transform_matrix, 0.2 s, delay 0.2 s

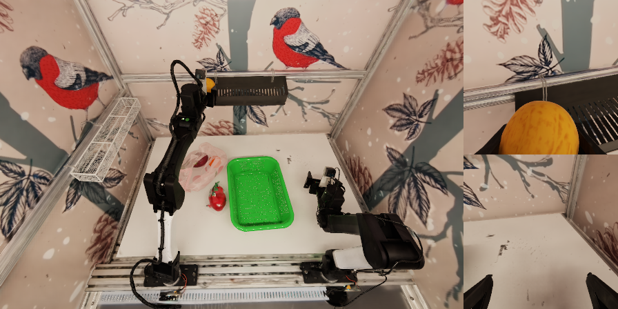R 363 -347 125, 96 -23 -18, -23 -97 2, 94. L 633 159 429, 98 -22 2, -21 -97 -8, 63. Camera -105 62 864, 64 0 -77, -2 -100 -1
right matrix: 0.184 -0.227 0.956 0.363 -0.024 -0.974 -0.227 -0.347 0.983 0.019 -0.184 0.125; gripper: 0.094
left matrix: -0.034 -0.215 0.976 0.633 -0.078 -0.973 -0.217 0.159 0.996 -0.084 0.016 0.429; gripper: 0.063

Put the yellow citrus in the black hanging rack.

right matrix: 0.183 -0.227 0.956 0.363 -0.024 -0.974 -0.227 -0.347 0.983 0.019 -0.184 0.125
left matrix: -0.022 -0.210 0.977 0.663 -0.079 -0.974 -0.211 0.154 0.997 -0.082 0.005 0.402; gripper: 0.057
